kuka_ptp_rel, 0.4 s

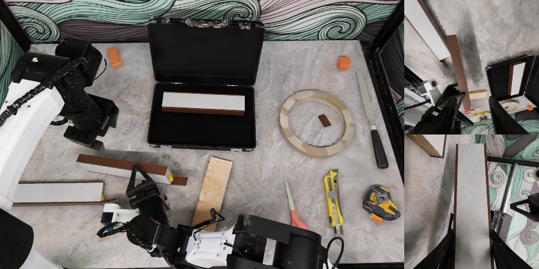R joints 75 128 63 47 53 -85, 263 151 90, 92 34 -16, 9 21 97, 58. L joints -11 101 97 -83 6 -81, 320 219 189, 4 -12 -99, 93 -35 8, 54. Camera -1 7 840, 45 0 -89, 0 -100 0

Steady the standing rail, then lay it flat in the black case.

R: PTP_REL {A1 -0.08, A2 1.43, A3 0.32, A4 2.80, A5 1.50, A6 -2.20}
R: GRIP(18.0)
L: PTP_REL {A1 -0.02, A2 0.10, A3 0.10, A4 -0.10, A5 -0.25, A6 0.01}
L: GRIP(54.2)
